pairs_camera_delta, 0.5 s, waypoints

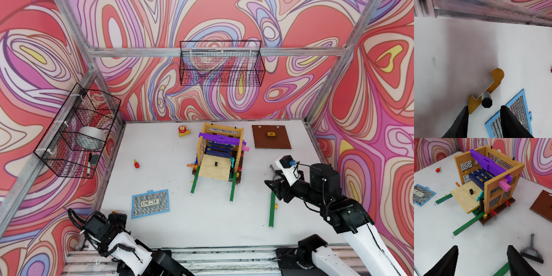R 237 143 715, -55 -18 81, 77 -49 41, 57. L -372 349 841, -29 7 95, 12 -99 11, 35. Camera 905, -1 -63 -77

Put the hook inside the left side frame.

R: position x=+0 y=+0 z=+0 grip=-1 | L: position x=-15 y=-3 z=+7 rotation rx=+0.0 ry=-3.1 rz=+1.0 grip=+1
